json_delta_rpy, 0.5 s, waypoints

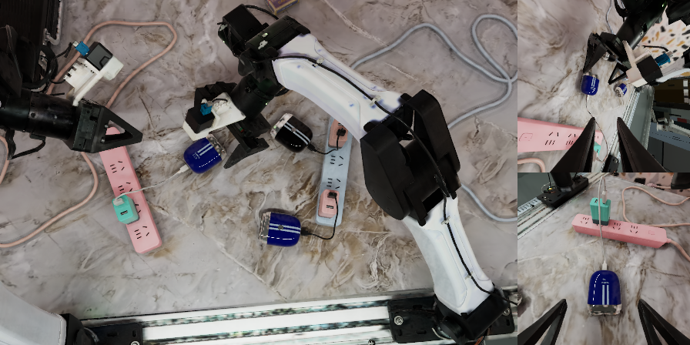R 323 65 59, -41 62 -67, 85 53 -2, 94. L 314 185 151, -9 -80 -59, -49 -48 73, 29. Camera 73 13 813, 24 -3 -97, -9 -100 1

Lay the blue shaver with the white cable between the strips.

{"right": {"position": {"x": -13.4, "y": 28.5, "z": -46.1}, "rotation": {"roll": -0.2, "pitch": 0.3, "yaw": -0.1}}, "left": {"position": {"x": 0.0, "y": 0.1, "z": -0.1}, "grip": 0.30}}
